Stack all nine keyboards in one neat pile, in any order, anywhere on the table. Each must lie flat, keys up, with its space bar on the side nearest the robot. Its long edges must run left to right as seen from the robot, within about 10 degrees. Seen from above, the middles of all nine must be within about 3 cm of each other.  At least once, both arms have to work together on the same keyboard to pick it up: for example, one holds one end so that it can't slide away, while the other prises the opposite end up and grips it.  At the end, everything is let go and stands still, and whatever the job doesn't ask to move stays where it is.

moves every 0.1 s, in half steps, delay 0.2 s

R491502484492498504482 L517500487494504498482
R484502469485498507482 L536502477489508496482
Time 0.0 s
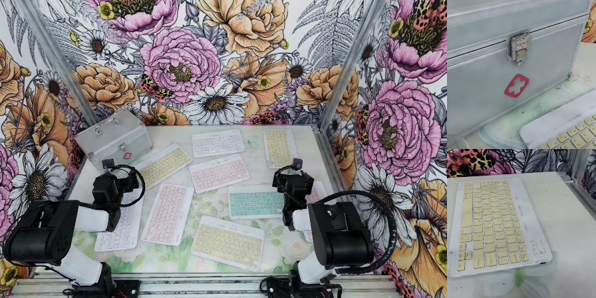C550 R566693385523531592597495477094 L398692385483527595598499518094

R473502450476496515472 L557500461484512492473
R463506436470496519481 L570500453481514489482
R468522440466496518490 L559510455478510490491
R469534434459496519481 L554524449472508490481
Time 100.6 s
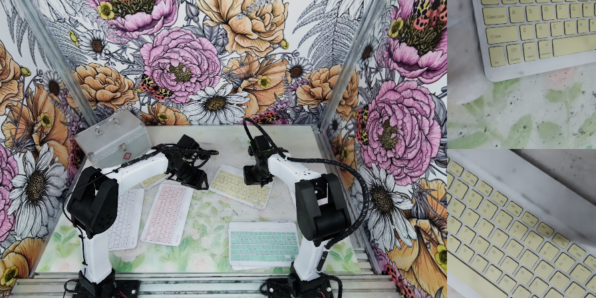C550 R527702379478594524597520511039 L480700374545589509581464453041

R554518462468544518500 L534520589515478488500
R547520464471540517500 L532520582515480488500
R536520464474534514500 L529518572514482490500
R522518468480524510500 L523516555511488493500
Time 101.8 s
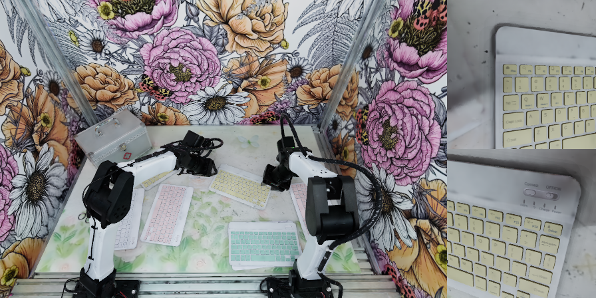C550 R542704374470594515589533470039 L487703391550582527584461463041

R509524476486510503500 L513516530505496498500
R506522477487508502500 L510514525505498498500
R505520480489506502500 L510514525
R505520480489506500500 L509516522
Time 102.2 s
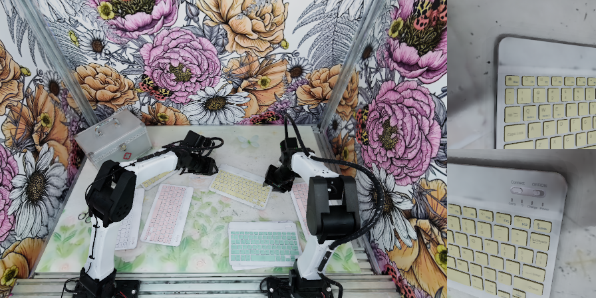C550 R543704374469594515588534466039 L487704393550582529585461464041

R505520480489506500500 L509516522
R506518483489504500500 L507514517
R504512489494504500500 L504508512
R502508494 L502500507
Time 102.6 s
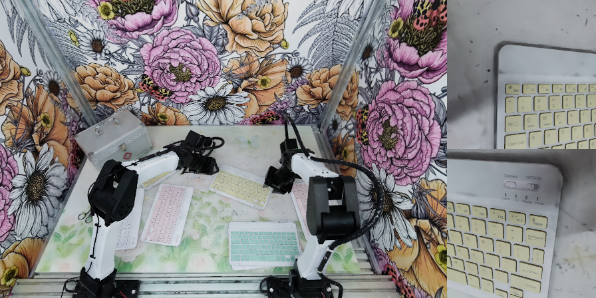C550 R543705372469594512587533464039 L488706395550581530585461464041

R499508496 L502496505
R500504500
hold
hold
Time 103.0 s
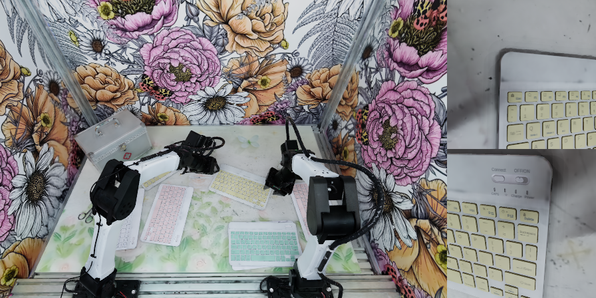C550 R543706371469594511587533462039 L489706396551580531585461464041

hold
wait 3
R501516504 L503518499
R503530510 L504532499497498501500
R502538511 L506542500
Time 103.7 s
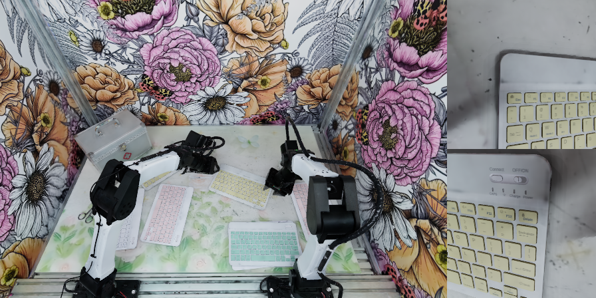C550 R543707371469595511587532462039 L489706396551580531585461464041

R504534512502498501500 L506542500
R502524511 L508534496
R502518511 L506528494
R499516510 L505526491
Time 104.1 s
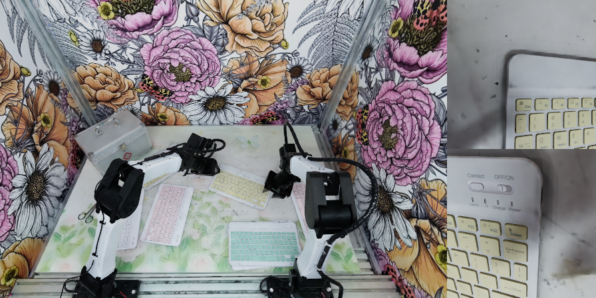C550 R543713372469595509587532461039 L489711397550581531585461466041

R499516508 L504530489
R497516508 L503536486
R497516508 L503536486
R497512508 L501530485
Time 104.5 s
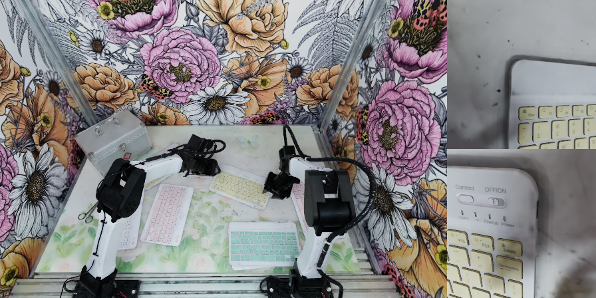C550 R543716372470595510587532461039 L489713398550580532585460465041

R498506506 L501522485
R498504506 L501518485
R499504504 L500516487
R499504504 L501516485
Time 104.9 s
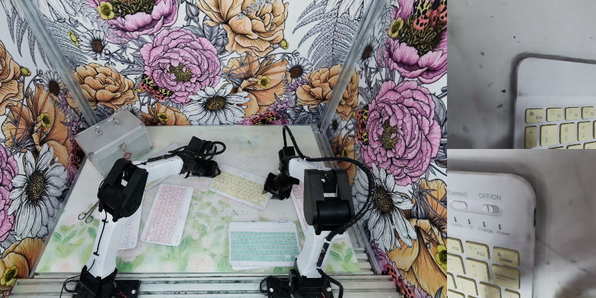C550 R543716372469595510587532461039 L489714398550580532585460466041

R499504504 L500514487
R499504502 L501510490
L501506492
L499506491
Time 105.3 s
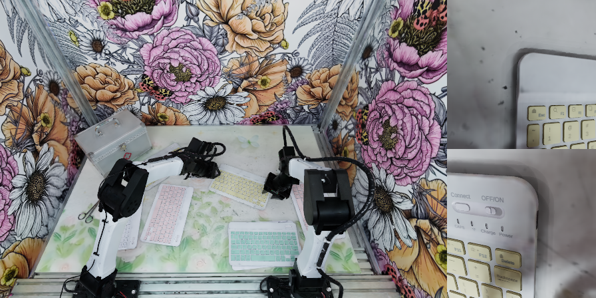C550 R543716373469594511586533462039 L489716398550580532585461466041

L498506493
R501504498 L498506493
R501504498 L498506493
R501504498 L498506493
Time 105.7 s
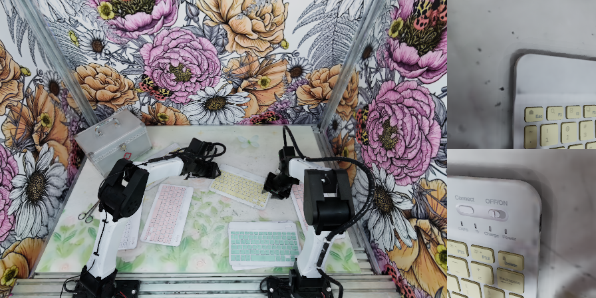C550 R543716373469594511586533462039 L490716398550580532585461465041

R501504498 L498506493
R501504498 L498506493
R501504498 L498506493
R501504498 L498506493
R498502499 L503504492
R496502501 L506504489
R493502502 L510504489
R490502505 L515504488
R487502506 L517504489
R485504507 L516506491
R485504507 L513506492
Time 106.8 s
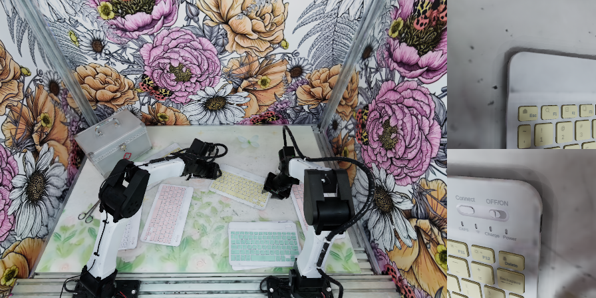C550 R543716373469594512586533463039 L491716396549581533585462465041

R485504505 L513506494
R485504505497500501500 L513506494
R485504505 L515506495497502497500
R485502507499498504500 L515504493496504494500
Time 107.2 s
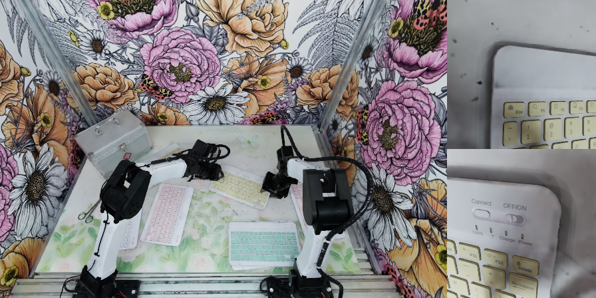C550 R541716374468594513587534464039 L493716395549581532586462465041

R480498510500498506500 L521502488496506492500
R477490511502498507500 L527490489497508490500
R473482516503498510500 L533480491498510489500
R470468519507496511500 L540464489499512485500
R465456521508496513500 L547448487500514483500
R463424514505496515500 L548420479498514482500
R459394509503494516500 L549392471495516483500
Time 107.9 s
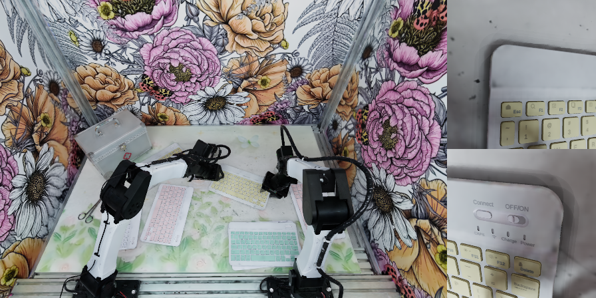C550 R541716374468594512587534464039 L493716395549581532586462466041

R460380516507494515500 L553372483501514479500
R461378520514492515500 L558350499509510474500
R462400518515492516500 L561356507515510469500
R462422516515492516500 L563364508518512468500
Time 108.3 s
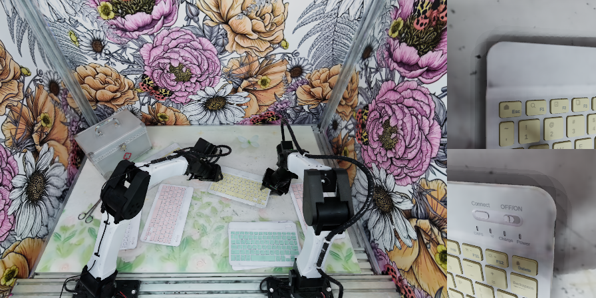C550 R541708374468594509587533462039 L492714392545586525588463469041

R470432496515486516500 L571364487521504465500
R470438496515486516500 L571370487523506466500
R468438499517488517500 L571372491523506466500
R475442487517484519500 L579366486526502463500
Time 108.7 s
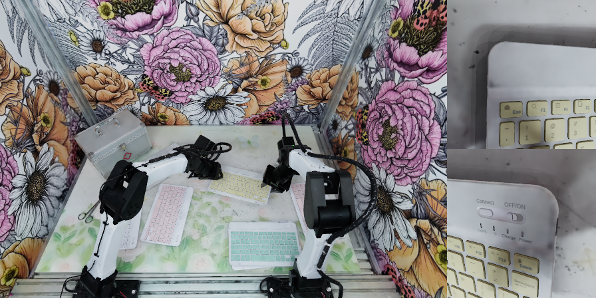C550 R541705373468594508588533465039 L492711389543587525589463472041

R474448491517484519500 L578376490526504463500
R481446470515482518500 L580372465526500463500
R475446480514484520500 L578372483526502463500
R470448489514488520500 L573374498526504463500
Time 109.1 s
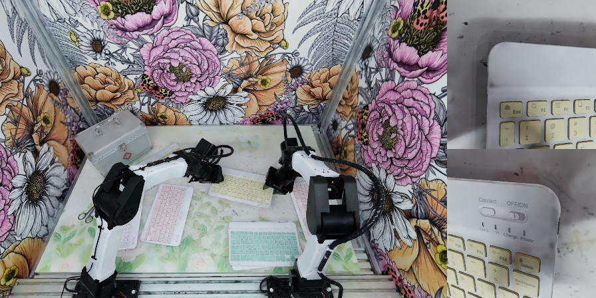C550 R543703369468595508589533469039 L493709384542586527590464475041

R476448479512486519500 L574372488527500461500
R480448461510482520500 L577372470527496461500
R479448465510484520500 L575372474526498463500
R473450482510488519500 L572372500526500463500
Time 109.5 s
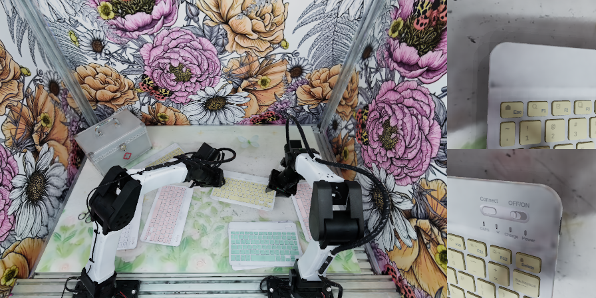C550 R545702364468594507590533473039 L494708378541586529591464479041

R475458474510486519500 L572378494525496460500
R483462453510482520500 L575382468525494460500
R491462437510480520500 L580380444525492460500
R486458457510484519500 L577378470526494458500
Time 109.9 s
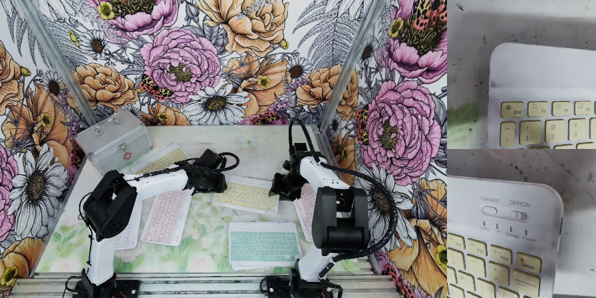C550 R547701359467594505591533477039 L496706371539586532592465482041

R484464456508482518500 L575382476526490456500
R484472450508482520500 L576390472524488456500
R493478432504480518500 L581396451522486457500
R497478427504482518500 L583396445522486457500
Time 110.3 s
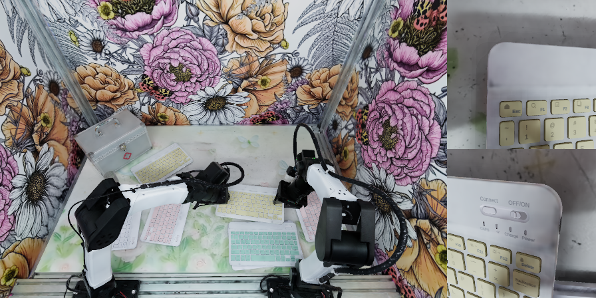C550 R550700351466594505592534483039 L499705360537586536593465487041

R494478428505480517500 L582398449521484454500
R489480435504482518500 L576400459521484454500
R488482434502482518500 L576402459518484455500
R489482430500484517500 L578404456516482455500
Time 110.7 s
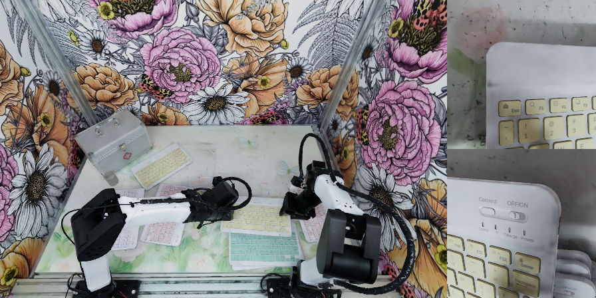C550 R554702341465594502593535489039 L503706345535585539594466491041

R485480441500486517500 L574402471516484455500
R485478435498486516500 L573404467514484456500
R485480429496486518500 L574404461512484455500
R489482424496488516500 L581402451510486455500
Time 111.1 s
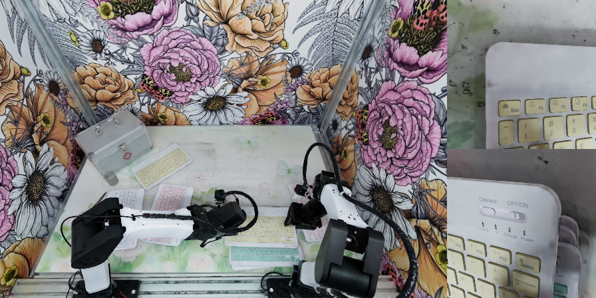C550 R557703333464593501593536495039 L505707335532584543594466496041

R491482425496490516500 L586402444511486453500
R485498446495494513500 L577430470509492457500
R480514461493498513500 L569454497510496461500
R473510473493498513500 L562456518509496463500
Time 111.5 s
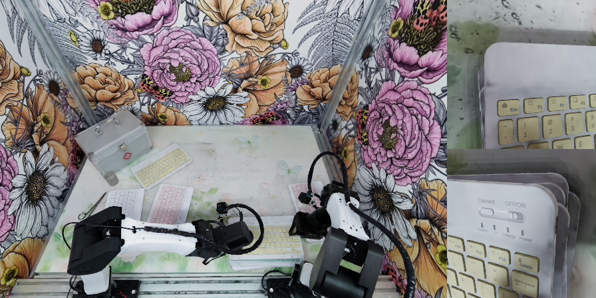C550 R560704325463593501593537497039 L508707323532584545594465498041

R484504486495500507500 L553462525510496467500
R495498496499500502500 L540464529509494474500
R496500494 L537466528509494476500
R494502492497500501500 L534470525509494480500
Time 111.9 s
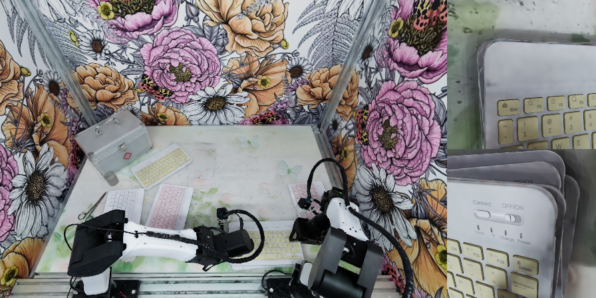C550 R560708324464593500593536498039 L508709323532583545594465498041

R497498490 L528474523508494484500
R499496491496500499500 L524476523507494486500
R502494494 L518482521506496489500
R503494492497500497500 L512486519507496492500
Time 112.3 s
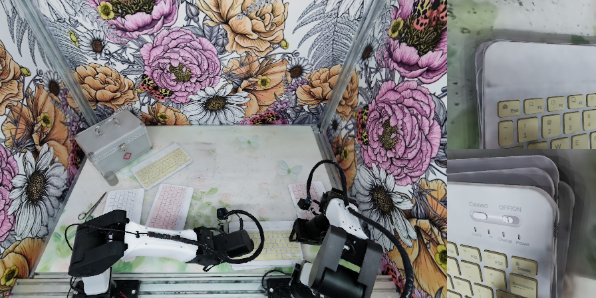C550 R561710324464593500593536498039 L508710323532583545593464498041

R505496493 L508488520506496494500
R509492493 L503484520506496494500
R513490494 L497484520506496494500
R515486493497500497500 L491484520506496496500
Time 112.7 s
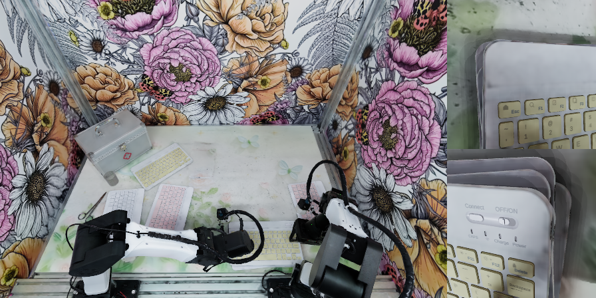C550 R561710324465594500594535499039 L508710323532583546593464498041

R519484494 L487482519504496495500
R514482497 L489480517504496495500
R510482497 L501470520505496491500
R505480498 L506468519505496491500
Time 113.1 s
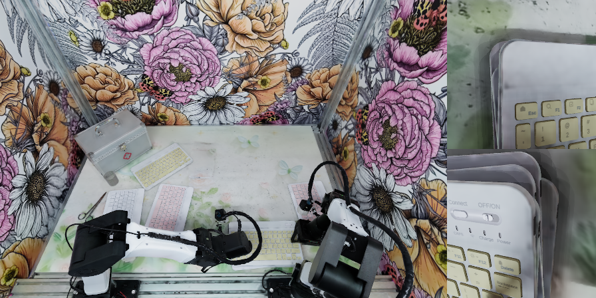C550 R563711323465594499594535498039 L506712323530583546594466499041

R505480498 L506468519505496491500
R504480499 L506466519505496491500
R504480499 L506468519505496491500
R503484499 L506468519505496491500
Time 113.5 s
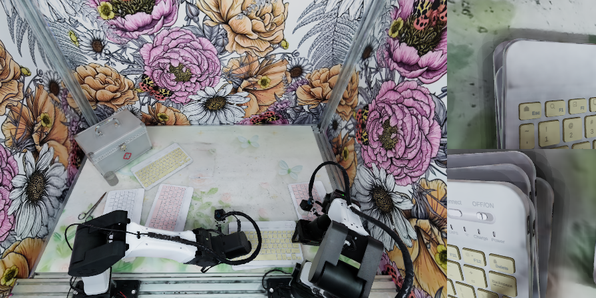C550 R563711323465594499594535498039 L506712323530583546594466499041

R500490494 L507470515505498491500
R500494494 L510476508505500493500
R501496498 L509486503
L508494503
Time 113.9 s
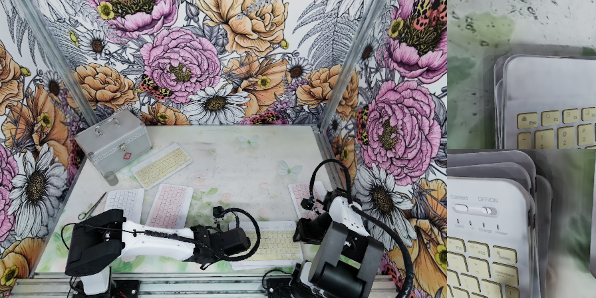C550 R563709323466594498594534498039 L505709325532582548593464500041

L508496501
L508496501
L506496500
L506498500
